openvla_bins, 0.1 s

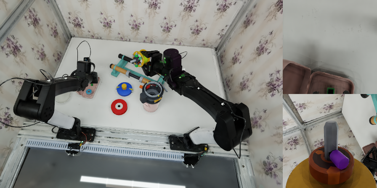R 7 -173 743, -69 -47 55, -6 79 61, 60. L -309 -113 951, -5 -26 97, 100 -4 4, 24. Camera 839, 2 -50 -87

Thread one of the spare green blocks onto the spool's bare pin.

128 128 128 128 128 128 148 128 129 129 128 128 128 74
